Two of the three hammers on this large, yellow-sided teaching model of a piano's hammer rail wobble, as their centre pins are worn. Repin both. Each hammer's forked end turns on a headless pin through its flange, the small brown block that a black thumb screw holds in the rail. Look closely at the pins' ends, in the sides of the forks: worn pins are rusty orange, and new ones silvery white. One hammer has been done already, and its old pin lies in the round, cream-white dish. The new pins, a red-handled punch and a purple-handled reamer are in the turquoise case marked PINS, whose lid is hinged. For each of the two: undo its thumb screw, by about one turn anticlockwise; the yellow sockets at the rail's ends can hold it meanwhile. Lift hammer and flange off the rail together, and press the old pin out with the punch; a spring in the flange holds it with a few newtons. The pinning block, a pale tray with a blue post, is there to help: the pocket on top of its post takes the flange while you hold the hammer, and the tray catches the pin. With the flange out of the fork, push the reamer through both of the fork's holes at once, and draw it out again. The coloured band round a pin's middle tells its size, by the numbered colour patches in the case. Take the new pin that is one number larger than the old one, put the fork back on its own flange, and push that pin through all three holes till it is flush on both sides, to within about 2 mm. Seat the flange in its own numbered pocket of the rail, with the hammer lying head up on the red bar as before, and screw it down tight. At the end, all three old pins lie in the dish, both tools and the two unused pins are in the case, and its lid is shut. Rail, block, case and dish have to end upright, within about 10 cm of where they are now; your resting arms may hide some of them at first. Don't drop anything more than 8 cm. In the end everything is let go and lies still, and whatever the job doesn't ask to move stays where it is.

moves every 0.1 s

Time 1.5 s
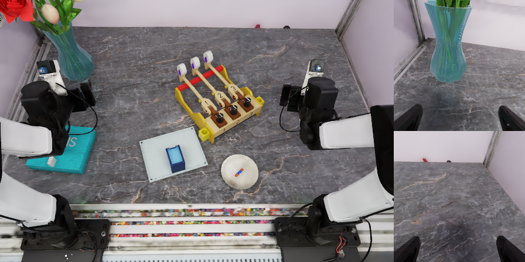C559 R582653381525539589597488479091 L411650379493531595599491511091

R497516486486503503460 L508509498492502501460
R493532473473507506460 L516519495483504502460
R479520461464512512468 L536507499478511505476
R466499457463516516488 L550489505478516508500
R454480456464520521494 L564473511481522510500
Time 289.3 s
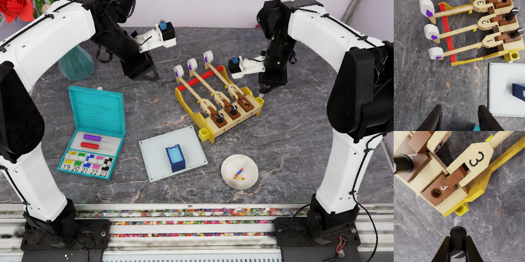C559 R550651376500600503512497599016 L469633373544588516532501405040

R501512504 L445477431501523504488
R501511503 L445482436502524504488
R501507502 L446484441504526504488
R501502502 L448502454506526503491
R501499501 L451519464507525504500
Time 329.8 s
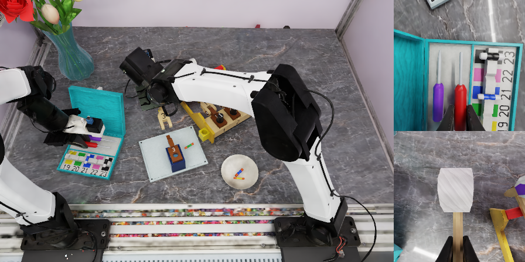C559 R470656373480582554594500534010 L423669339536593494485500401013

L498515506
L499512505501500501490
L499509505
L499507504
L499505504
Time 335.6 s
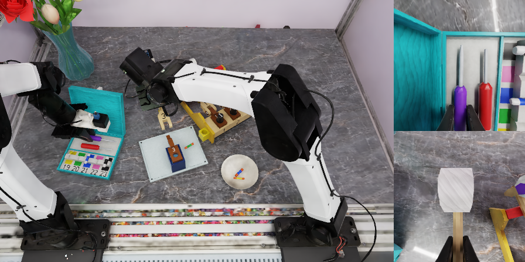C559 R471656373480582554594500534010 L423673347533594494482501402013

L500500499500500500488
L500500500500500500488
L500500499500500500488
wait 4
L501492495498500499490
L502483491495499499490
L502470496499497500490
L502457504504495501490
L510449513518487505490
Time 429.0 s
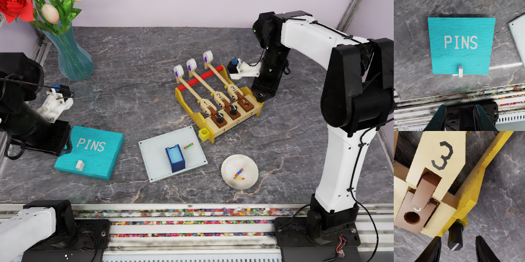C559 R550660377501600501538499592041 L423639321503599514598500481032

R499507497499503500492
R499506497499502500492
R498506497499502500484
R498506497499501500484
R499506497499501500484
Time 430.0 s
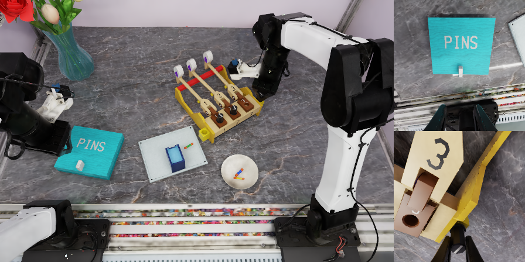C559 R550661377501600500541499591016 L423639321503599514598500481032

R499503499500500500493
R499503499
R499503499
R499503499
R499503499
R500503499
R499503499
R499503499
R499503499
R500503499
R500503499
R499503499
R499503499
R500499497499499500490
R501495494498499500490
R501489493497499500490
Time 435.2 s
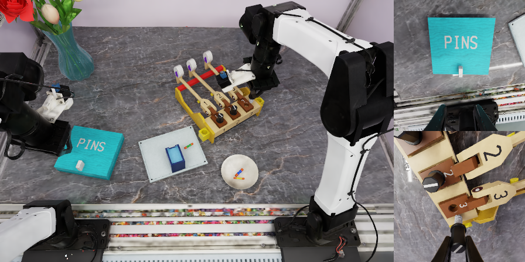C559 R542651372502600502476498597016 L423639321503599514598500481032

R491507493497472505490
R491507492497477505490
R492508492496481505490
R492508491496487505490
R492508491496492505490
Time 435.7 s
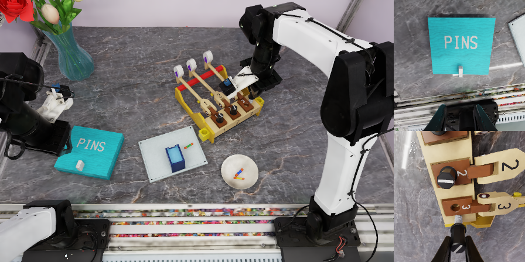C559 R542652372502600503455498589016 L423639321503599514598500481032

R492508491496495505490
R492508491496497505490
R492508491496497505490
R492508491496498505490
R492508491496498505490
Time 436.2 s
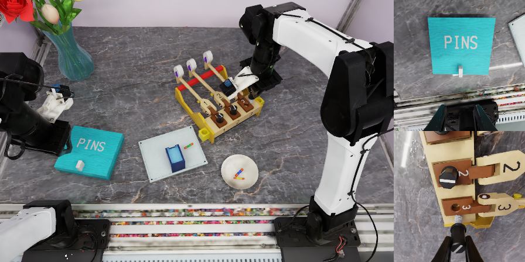C559 R542652372502600503453498588016 L423639321503599514598500481032

R492508491496498505490
R492508491496498505490
R492508491496498505490
R492508491496498505490
R492508491496498505490
R492508491496499505490
R492507491496511505490
R492507492497524506490
R492507492497542506490
R491508491498556507490
R491508491498552506490
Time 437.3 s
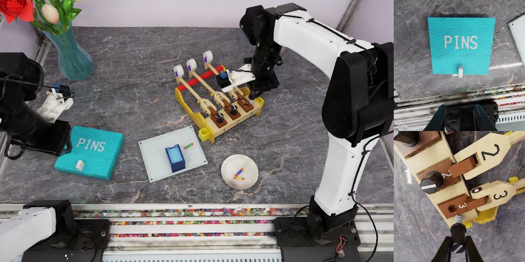C559 R542652372502600504489497599016 L423639321503599514598500481032

R491508490497543506490
R490508491497527505490
R490508491497516505490
R490508491497508505490
R490508492497503505490
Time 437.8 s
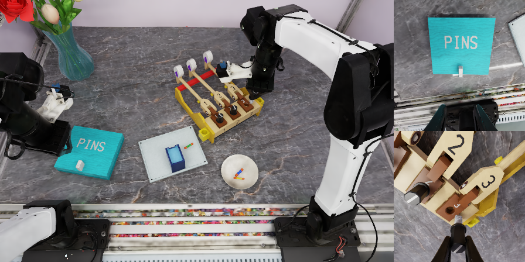C559 R542652371501600504519496598016 L423639321503599514598500481032

R490508492497501504490
R490508491497500504490
R490508491497500504490
R490508492497499504490
R490508492497499504490
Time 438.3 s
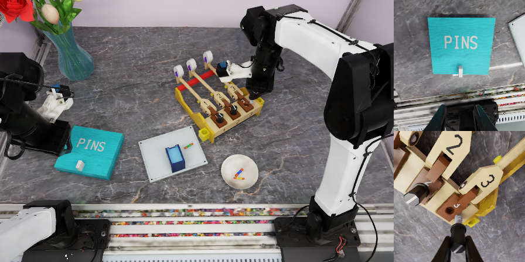C559 R542652371501600504520496598016 L423639321503599514598500481032

R490508491497499504490
R490508491497499504490
R490508492497499504490
R491508491497499504490
R491507491496485504490
R492506490495472504490
R492507492495455503490
R492507493495442503490
R492508493495447503490
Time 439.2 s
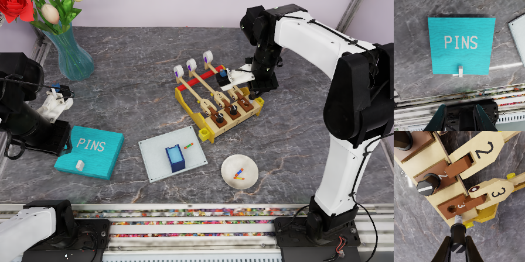C559 R542652372501600504482496598016 L423639321503599514598500481032

R492508493495456503490
R492508493495471504490
R492508492495482504490
R493508492494490504490
R493508491494494504490
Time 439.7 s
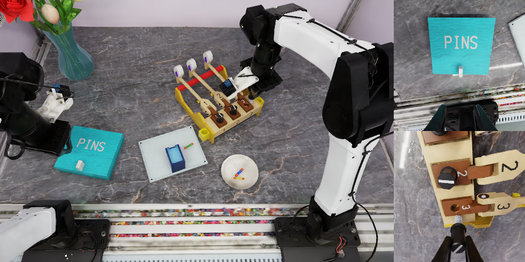C559 R542652372501600504454497589016 L423639321503599514598500481032

R493508491494497504490
R493508491494498504490
R493508491494498504490
R493508491494498504490
R493508491494498504490
R493508491494498504490
R493508491494498504490
R493508491494499504490
R493508491494499504490
R493507492495511504490
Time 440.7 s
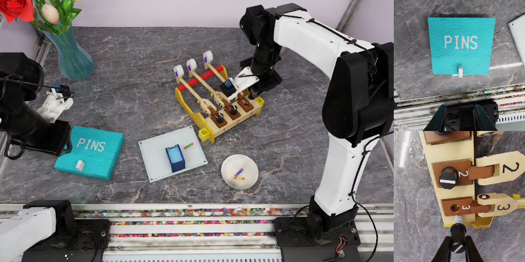C559 R541652372501600504454497589016 L423639321503599514598500481032

R492506493495524505490
R492507492496542506490
R492507492497556506490
R492508491497552506490
R491508490497543506490
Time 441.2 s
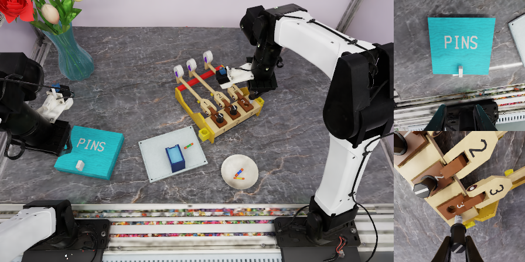C559 R542652372501600504501496600016 L423639321503599514598500481032

R491508491497527505490
R491508491497516505490
R491508492497508505490
R491508492497504504490
R491508492497501504490
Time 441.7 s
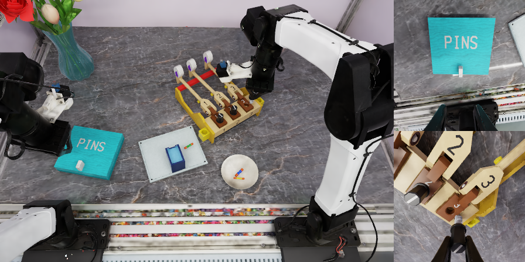C559 R542652371501600504519496598016 L423639321503599514598500481032

R491508492497500504490
R491508492497500504490
R491508492497500504490
R491508492497499504490
R491508492497499504490
R491508492497499504490
R491508492497499504490
R491508492497499504490
R492507491496486504490
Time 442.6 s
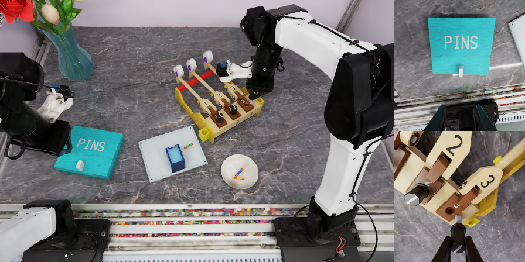C559 R542652371501600504520496598016 L423639321503599514598500481032

R492506491495472504490
R492507492495454503490
R492507493495442503490
R492507493495447503490
R492508493495456503490
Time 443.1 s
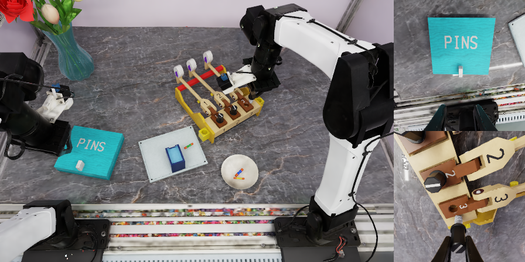C559 R542652372501600504471496595016 L423639321503599514598500481032

R492508493495472503490
R493508492495483503490
R493508492494490504490
R493508492494494504490
R493508491494496504490
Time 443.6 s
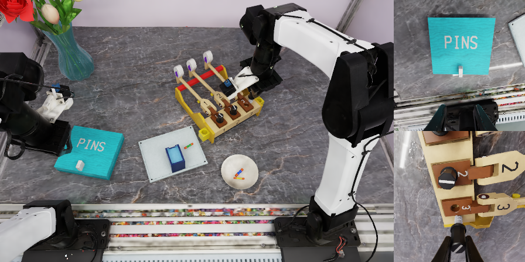C559 R541652372501600504454497589016 L423639321503599514598500481032

R493508491495497504490
R493508491495498504490
R493508491495498504490
R493508491495498504490
R493508491495498504490
R493508491495498504490
R493508491495499504490
R493508491495499504490
R496505493496499502490
R499503496497500500490
R501499497498500499490
R502495498499501499490
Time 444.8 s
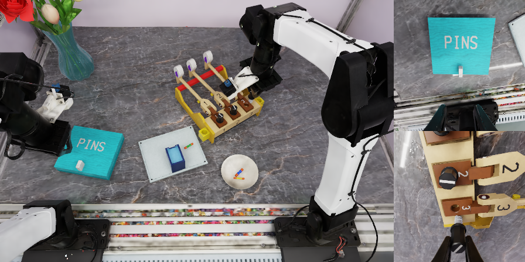C559 R541652372501600504453497588016 L423639321503599514598500481032

R502491498
R501487497499503500490
R500487497500506501490
R499489498500509501490
R499492498500511501490
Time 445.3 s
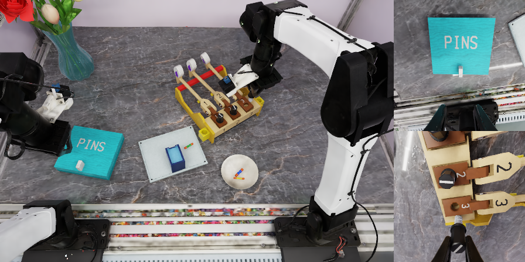C559 R541649372500600502458498591016 L423639321503599514598500481032

R498492497500512501490
R498494497500512502490
R497495497500512502490
R497495496500512502490
R496494495500512502490
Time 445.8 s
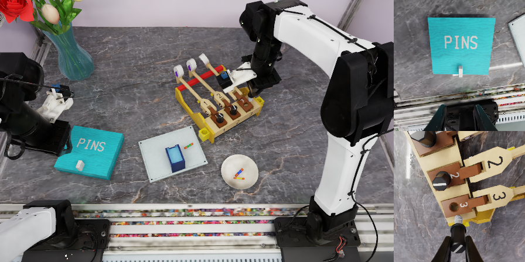C559 R541649372500600502471498596016 L423639321503599514598500481032

R495494495500512503490
R495494494499512503490
R494494494499511503490
R493494493499511504490
R493494493499510504490
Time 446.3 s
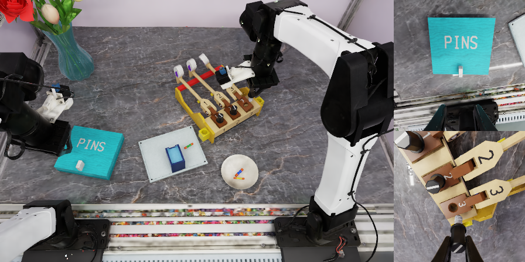C559 R541649372500600502485498599016 L423639321503599514598500481032

R493494492499508504490
R492494492499507504490
R492494492499505504490
R492494492499503504490
R492494492499502504490
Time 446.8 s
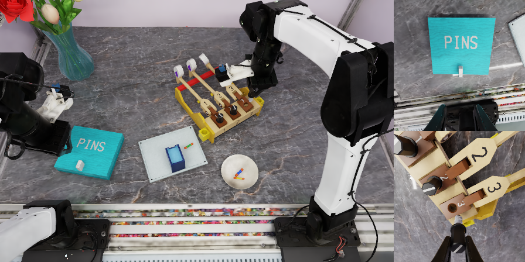C559 R541649372500600502493499600016 L423639321503599514598500481032

R492494492499501504490
R492494492499500504490
R492494493499499504490
R493495493499499504490
R494497494499499503490
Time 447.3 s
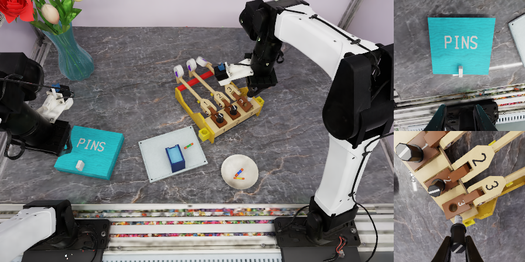C559 R539647370498600502493498600016 L423639321503599514598500481032

R497501496
R500505499
R502507501
R505509503
R511511507501502495490
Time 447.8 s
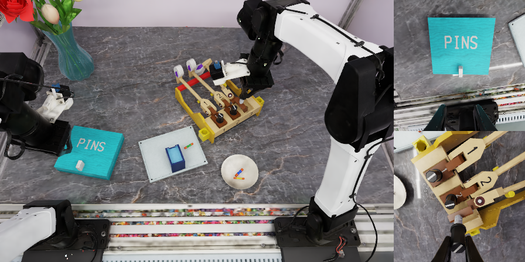C559 R533645366488599497490501600016 L423639321503599514598500481032

R518512512503503491490
R523508518505503489490
R522502518506502490490
R521498517507502491490
R518496516508501491490
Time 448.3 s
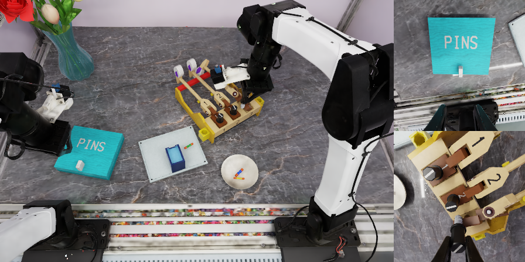C559 R536649366491599495493504600016 L423639321503599514598500481032

R512495512507500493490
R507495509505500495490
R505496505503500496490
R504497503502500497490
R503500501
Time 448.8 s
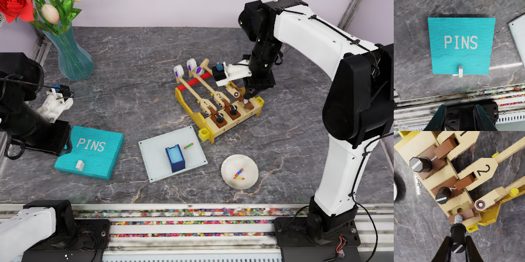C559 R537647369494600499493500600016 L423639321503599514598500481032

R503501500
R503501500
R503501500
R503501500
R503500500
R503501500
R503500500
R502500500
R503500500
R503496496499500498490
R503492493498500498490
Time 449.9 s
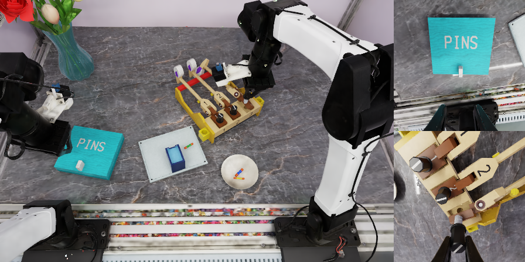C559 R537647369495600500493500600016 L423639321503599514598500481032

R506485499499502499490
R509479506501504500490
R519491518502511503490
R525507525501517507490
R522521520499517508490
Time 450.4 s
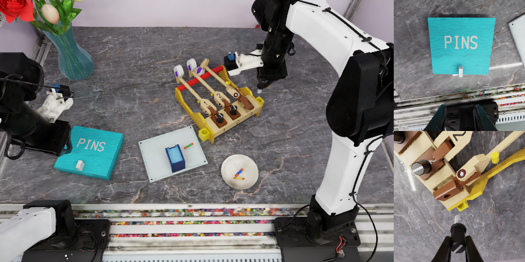C559 R549644376502600506505494600016 L423639321503599514598500481032

R512527515498513509490
R498528503496507508490
R489525496494503508490
R486517494495501509490
R485511495496500509490
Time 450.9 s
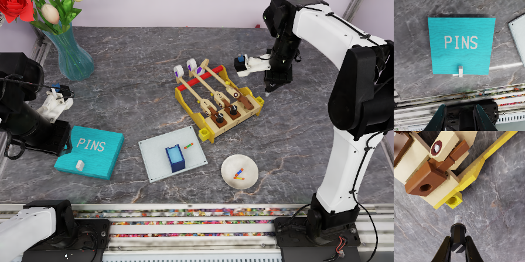C559 R554651378503600504514496599016 L423639321503599514598500481032

R484507495497500509490
R484505495497500509490
R484505494496500509490
R484505494496500509490
R484504494496499509490
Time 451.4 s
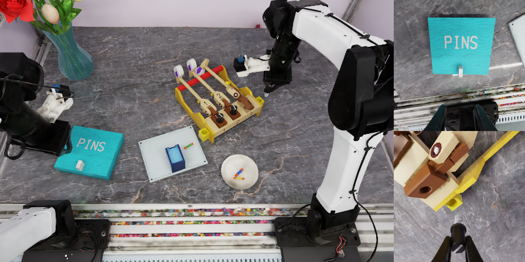C559 R554652378501600504514496599016 L423639321503599514598500481032

R486504495497499508490
R489503496497500506490
R492502497498500504490
R495501499
R497499499
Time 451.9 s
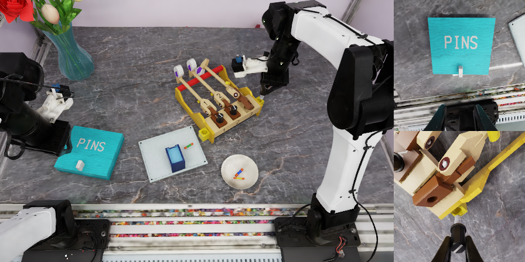C559 R551653377495600501515500599016 L423639321503599514598500481032

R499499500
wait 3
R499500501
R498501502501499500490
R497503502
R496505501502499501490
R497509502
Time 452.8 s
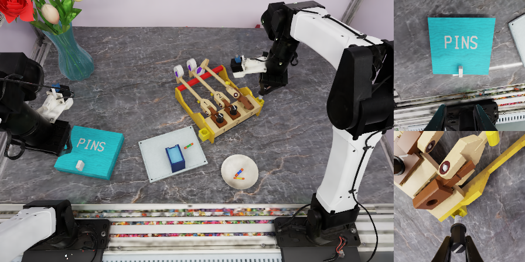C559 R550654377495600501514500599016 L423639321503599514598500481032

R497511501
R498510503
R498511503
R498512502
R499513501
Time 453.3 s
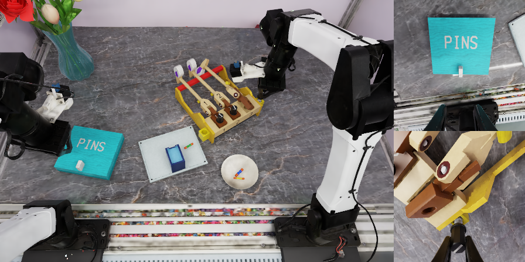C559 R550658377494600502514499599016 L423639321503599514598500481032

R499511501500499500490
R499510499
R499506500
R499504499
R499502500
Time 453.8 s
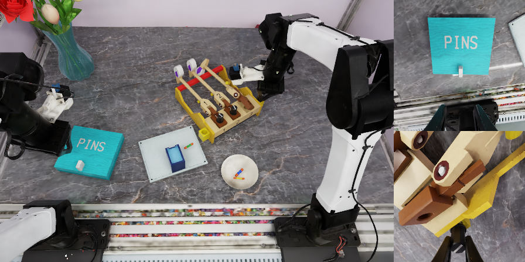C559 R550660377494600502514499599016 L423639321503599514598500481032

R499502500
R499502499
R499502500
R500502499
hold
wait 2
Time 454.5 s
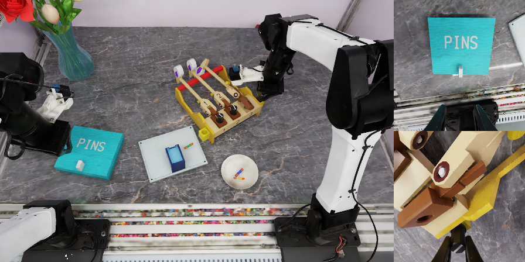C559 R550661376494600502514499599016 L423639321503599514598500481032

hold
hold
R500500500499500500517 L511498512504504493516
R500500500499500500517 L523496524508508487516
R501492496498500499514 L541492544513517477509
R502483492496501499500 L555487561519524470500
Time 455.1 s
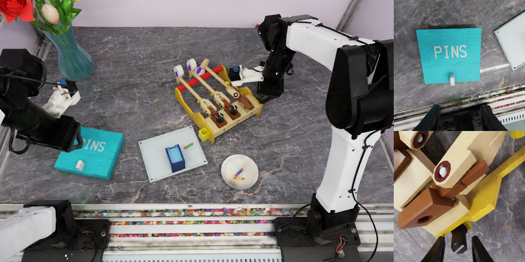C559 R550661376495600500514500599031 L428639327516597516596489473047

R496472499499505500495 L564482574526529466500
R491463507502510502494 L569478579531531464500
R469462524509524506500 L569473580535531465500
R451464537513537510500 L569468581538531465500
R435476546514546515500 L568464580542530466500
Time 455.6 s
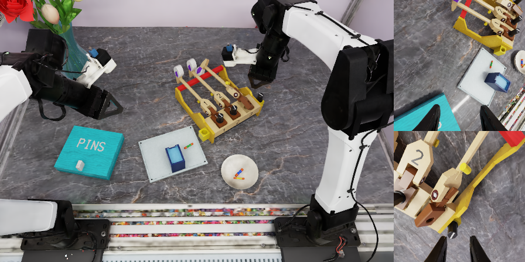C559 R540649382491599510533494594026 L451638353558576528572467439047

R429488552515551519500 L567460580546528466500
R438505547512547519500 L565456577550526466500
R447514542510543519500 L563453573552525466500
R468517529506531513500 L561454565551522467500
R484518517503520507500 L559455558550520467500
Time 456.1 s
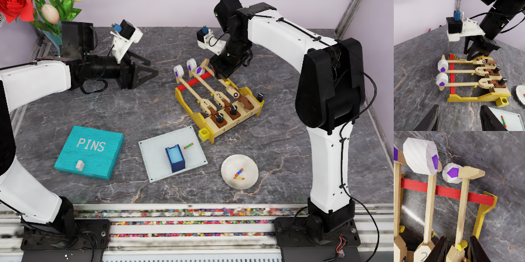C559 R518654393482595524571496571026 L473633381587534536543482412047

R496511511502512504500 L556464550545517468500
R500505509502508502500 L555471546540514468500
R500500510503505501500 L547485538529511474500
R500498509504504501500 L539497529517509480500
R500498509504503501500 L524495514511506487500
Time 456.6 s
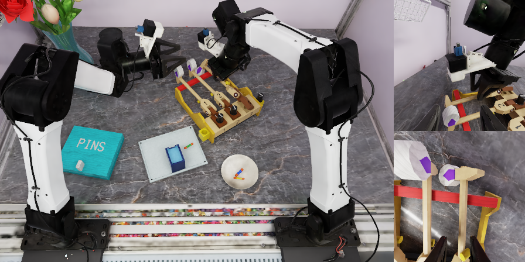C559 R518657393482595524575498566026 L491638397595503530530494405047

R500498509503503501500 L508484502508504492500
R501498507503503500500 L500473499510502494500
R501498506502502500500 L499478499509502496500
R502498505 L499486499507501498500
R502499503 L499489499506501498500
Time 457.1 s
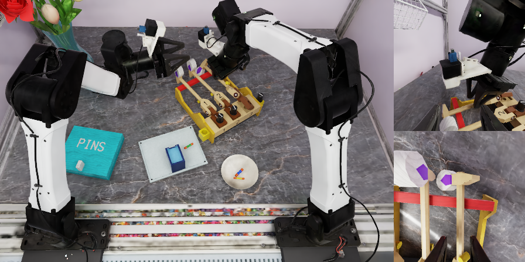C559 R518657395482595526577497564026 L493634397596496528528497404047

R502499502 L499491500504501499500
R501499502 L499493500503501499500
L498497500
L498499501
R500498501 L498501501
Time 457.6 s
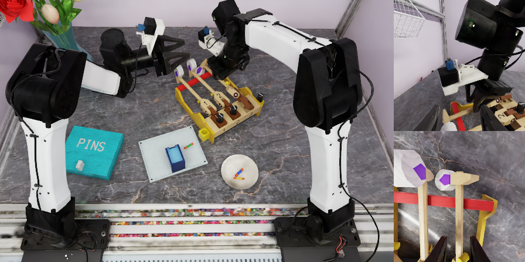C559 R518657395482595527577497564026 L493632396596494526526501404047

R500498501 L498502501
R500498501 L499502501
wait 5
R499503502501500500500
R499506504503500500500
R500511505503500500500
